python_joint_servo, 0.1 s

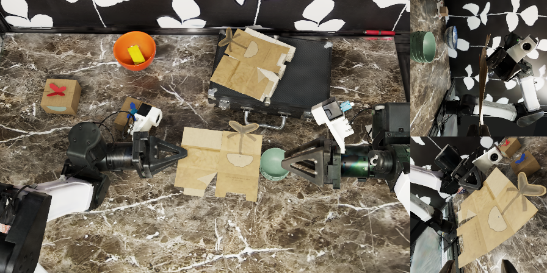R joints -1 77 56 -47 -74 -21, 263 -146 230, 13 96 -26, 65 -28 -70, 38. L joints -14 101 35 62 73 -87, 298 63 172, 4 -100 0, 2 0 100, 2. Camera -1 -3 939, 40 2 -92, 1 -100 -2
right.servo_j([-0.021, 1.349, 0.980, -0.826, -1.291, -0.371])
right.gripper.move(0.038)
left.servo_j([-0.249, 1.764, 0.616, 1.081, 1.275, -1.518])
left.gripper.move(0.002)

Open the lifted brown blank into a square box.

right.servo_j([-0.018, 1.352, 0.964, -0.793, -1.297, -0.325])
right.gripper.move(0.036)
left.gripper.move(0.000)
